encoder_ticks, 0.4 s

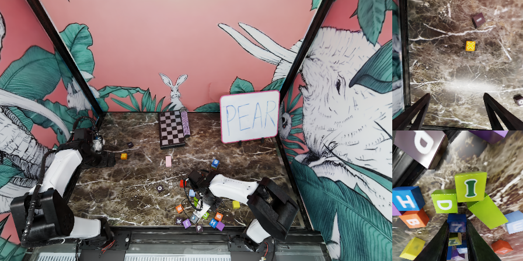R joints 50 89 46 -48 1 -92, 146 -129 18, -1 -2 -100, 62 79 -2, 29. L joints 14 82 62 -53 2 6, 296 366 127, 28 3 -96, 11 -99 0, 93. Camera -111 -73 895, 62 1 -78, 1 -100 0
2620,3059,2566,1497,2058,1003,29,2203,2978,2756,1442,2067,2113,93

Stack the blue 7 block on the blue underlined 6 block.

2528,3042,2737,1282,2054,1129,18,2203,2978,2756,1442,2067,2113,93
